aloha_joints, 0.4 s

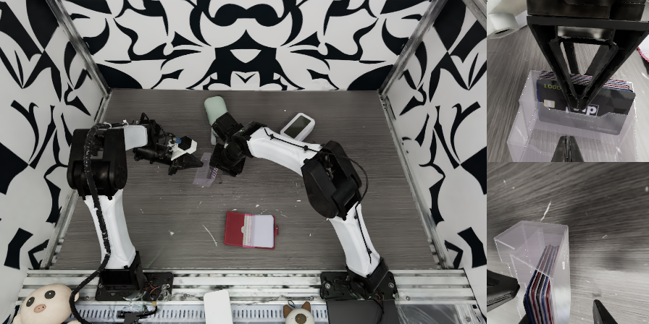R joints 44 130 103 -42 -14 60, 350 90 53, 9 43 -90, -22 -87 -44, 41. L joints 3 125 77 -46 64 97, 366 156 52, -4 -90 -43, -100 4 0, 0. Camera -93 18 839, 51 -1 -86, 0 -100 1
[0.046, 2.179, 1.342, -0.808, 1.116, 1.694, 0.00, 0.770, 2.268, 1.805, -0.725, -0.236, 1.051, 0.45]

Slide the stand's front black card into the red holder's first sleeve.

[0.053, 2.208, 1.317, -0.761, 1.038, 1.689, 0.00, 0.768, 2.266, 1.808, -0.737, -0.238, 1.043, 0.44]
